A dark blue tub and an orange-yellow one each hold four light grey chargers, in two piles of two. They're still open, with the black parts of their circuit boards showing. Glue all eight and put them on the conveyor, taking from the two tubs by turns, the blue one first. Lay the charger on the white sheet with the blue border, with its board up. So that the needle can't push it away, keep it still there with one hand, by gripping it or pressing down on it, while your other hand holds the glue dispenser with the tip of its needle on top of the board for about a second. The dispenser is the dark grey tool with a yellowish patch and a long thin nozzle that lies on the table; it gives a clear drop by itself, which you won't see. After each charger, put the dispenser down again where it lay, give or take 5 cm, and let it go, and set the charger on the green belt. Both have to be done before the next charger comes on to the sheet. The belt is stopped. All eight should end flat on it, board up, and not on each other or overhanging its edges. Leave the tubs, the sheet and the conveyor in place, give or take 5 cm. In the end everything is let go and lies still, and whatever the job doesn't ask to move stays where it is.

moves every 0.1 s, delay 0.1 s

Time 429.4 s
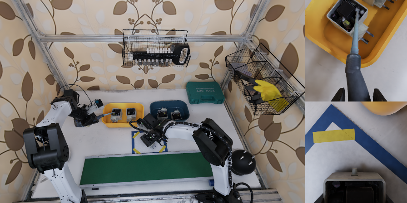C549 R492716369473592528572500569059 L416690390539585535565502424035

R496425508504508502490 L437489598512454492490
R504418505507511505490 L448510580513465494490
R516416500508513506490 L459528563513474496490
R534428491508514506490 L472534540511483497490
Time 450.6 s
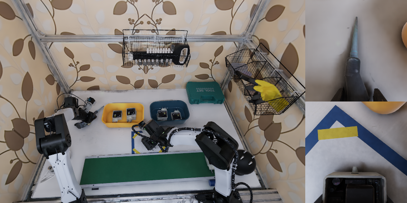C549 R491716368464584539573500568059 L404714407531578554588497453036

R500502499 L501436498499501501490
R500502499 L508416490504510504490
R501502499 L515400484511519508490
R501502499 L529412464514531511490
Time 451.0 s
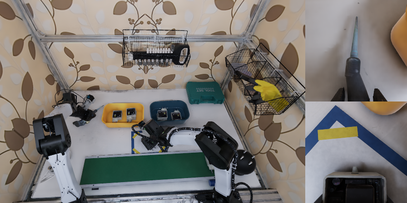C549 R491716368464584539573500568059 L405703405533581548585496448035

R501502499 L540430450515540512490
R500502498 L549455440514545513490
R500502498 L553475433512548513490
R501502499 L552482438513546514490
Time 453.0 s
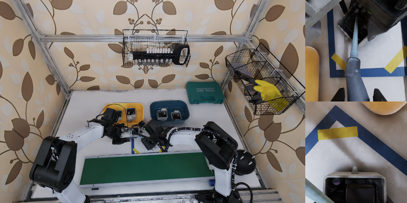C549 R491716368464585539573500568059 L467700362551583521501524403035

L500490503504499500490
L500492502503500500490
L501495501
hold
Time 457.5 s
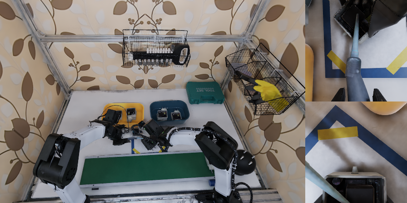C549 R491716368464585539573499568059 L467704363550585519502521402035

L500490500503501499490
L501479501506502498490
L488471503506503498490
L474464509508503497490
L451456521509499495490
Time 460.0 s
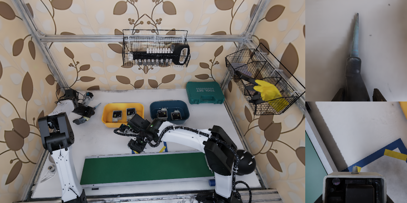C549 R470696347458589516538501592059 L400713413525585547592493462035

R440465470505480513490 L484504519510496502490
R439463468504480513490 L485503517509496502540
R440462467504480514490 L485502516508496501540
R439462468504480514490 L485501515508496501536
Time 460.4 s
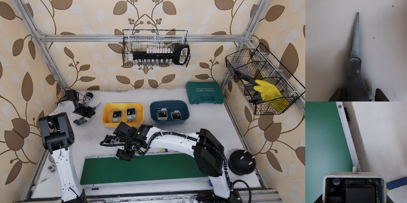C549 R454696334453588505516502599059 L400713415525583549593495462073

R439462467504480514490 L486502514507496501500
R436467474504483515490 L486490512507496501500
R435473479505486516490 L487479511506496501500
R444481489504490515490 L489460503507498500500
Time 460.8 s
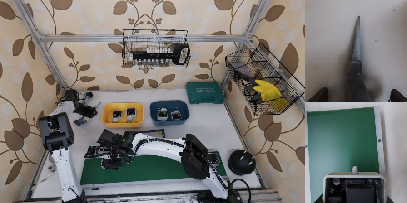C549 R439697324450587499500502600059 L399713415524583550593495463075

R453487497504494513490 L492441497509500500500
R463483502504497513490 L494439490511502500500
R467476505504498514490 L496444485512503499500
R472465504504499515490 L497464490510503499500
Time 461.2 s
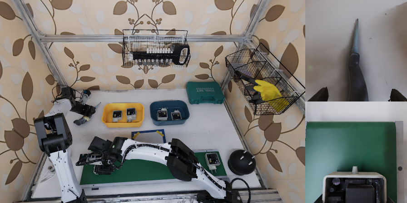C549 R433707322452588496496502600059 L399701411525582552592496462075

R472459504504499516490 L496482498508502499500
R475460503504499515490 L496491505506501500500
R476459503504499515490 L496491507506501500500
R476459503504499515490 L495489509507500500500
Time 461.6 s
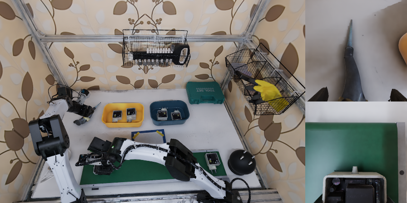C549 R432707323452587496496502600059 L399699408526581552592496461075

R476459503504499515490 L495489509507500500500
R478461502503499514490 L495489508507500500500
R483466501502499511490 L495491506505500500500
R490474500501499507490 L497492504504500500500
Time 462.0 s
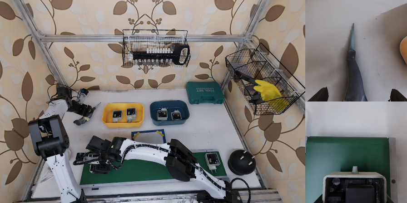C549 R427701323444583498495499600059 L398698409527579555592497460075

R496481500501500505490 L499493503
R499486500 L500494502
R501490500 L501496500
R503496499
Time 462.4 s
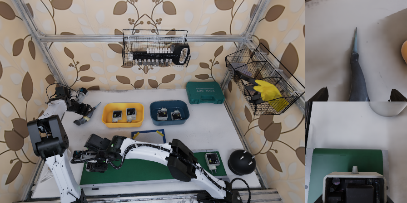C549 R425696324440580499495498600059 L398696410526578557592498460075

R504503499
R504508499 L501502499
R503508499
R501505499
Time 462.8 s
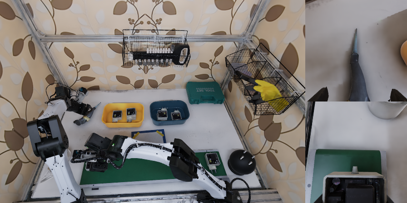C549 R426695323440580499495498600059 L398696410526577557592498460075

R500503500
R500503500
R500503500
R500503500
R500503500
R500503500
R500503501
R500503501
R500503500
R500503500
R501511500499500497490
R502520500499500496490
R502527500498500494490
R502534500498500493490
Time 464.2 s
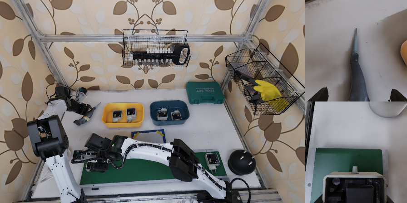C549 R426697323441581498495499600059 L398696410527578557592498460075

R503535500498500493490
R504531499498500494490
R503525499498500495490
R503524499499500495490
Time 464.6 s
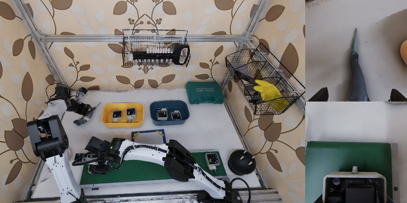C549 R426704323445583497495500600059 L398696410527578557592498460075

R503522499499500496526
R503518500499500497526
R501509500499500498523
R502505500500500499500
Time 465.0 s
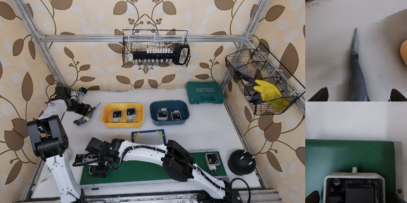C549 R426706323445584497495500600084 L398696410527578557592498460075

R502493500500500500500
R501482500501500502500
R503466500502500505500
R504449500503500508500
R525441500502504507500
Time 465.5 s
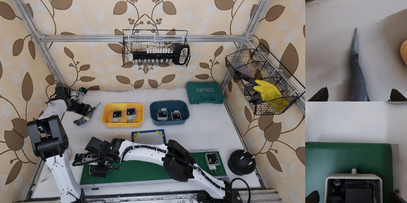C549 R426701323443582498495499600084 L398696410527578557592498460075

R545444500500508504500
R565464517498519498500
R570480538496529496500
R572497559495537494500
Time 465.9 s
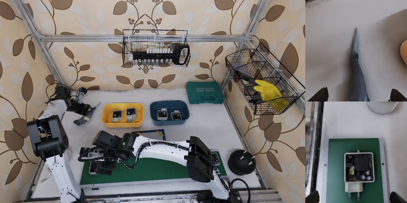C549 R440683323439579502505501600084 L398696410527578557592498460075

R574508570494543492500
R573511571494544492500
R573509566494544492500
R574507562494543491500
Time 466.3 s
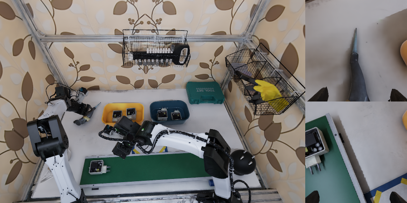C549 R463683351450583524550505586084 L398696410527578557592498460075

R577506561493544491500
R579508559493544490500
R580507558492544490500
R579504557493544491500
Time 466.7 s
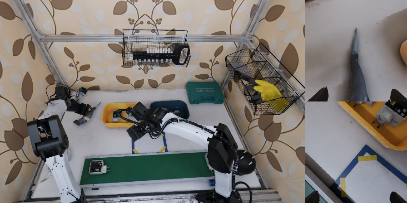C549 R483684370466587535579506561084 L398696410527578557592498460075

R577504557493544491500
R575512559492543490500
R573520559491543490500
R561528553492535491500
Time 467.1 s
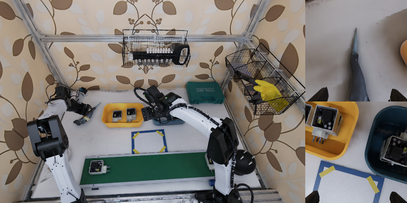C549 R503680393484588544597507522084 L398696410527578557592498460075

R551533546494528493500
R536540525493517492500
R526545509492510492500
R518536499493505492500
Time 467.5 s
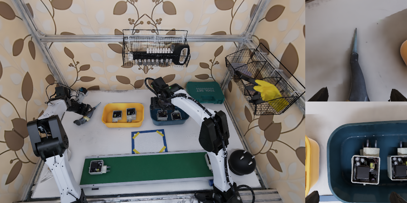C549 R514687406495590543600505500084 L398696410527578557592498460075

R514526497495503493500
R512521497496503494500
R512520497496503494500
R513521496495502494500
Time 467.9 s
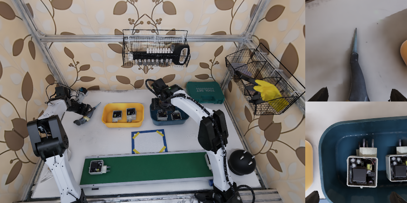C549 R514689406496590543600505499084 L398696410527578557592498460075

R513521496495502494500
R511519496496502494500
R507514497497501495500
R505506498498501497500
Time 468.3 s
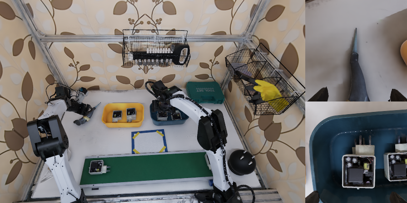C549 R516694405501592540600500498084 L398696410526578557592498460075

R503500499
R502498499
R500497500
R500497500
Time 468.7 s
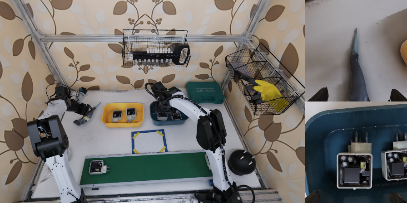C549 R517695405502592539600498498084 L398696410526578557592498460075

R500497501
R499497501
R499497502
R499497501
R499497502
R499497501
R500505501490499501500
R500514500478499501500
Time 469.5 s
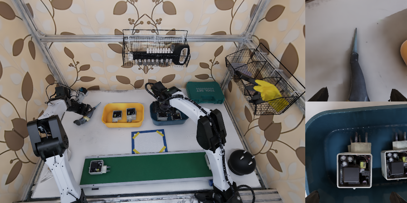C549 R517694405502592538600499497084 L398696410526578557592498460075

R497525511480499503500
R499539510483499502500
R503545494485498500500
R502541488488497499500
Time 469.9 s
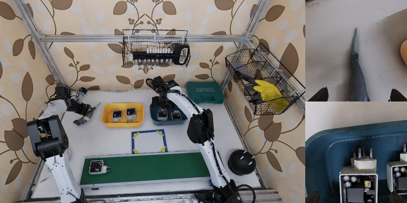C549 R517703412501597525600500495084 L398696410526578557592498460075

R500529487491497499500
R500523491494497500500
R498516495496498500500
R499514495497498500500
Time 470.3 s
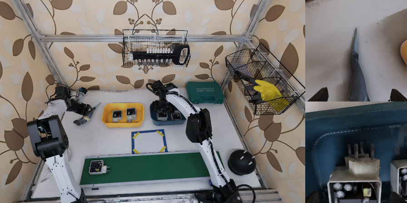C549 R517708410502598521600499495084 L398696410526578557592498460075

R499510496497498501500
R498510496497498501500
R498508496498498501500
R499508496498498500500
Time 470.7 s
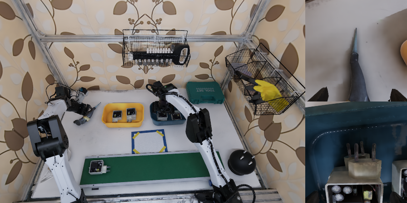C549 R517709410502598521600499495084 L398696410526578557592498460075

R499507496
R499502498
hold
hold
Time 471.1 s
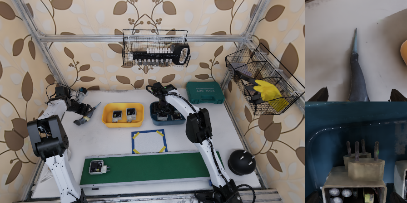C549 R517711409502598519600499497084 L398696410526578557592498460075

hold
hold
hold
R500501500500500500482
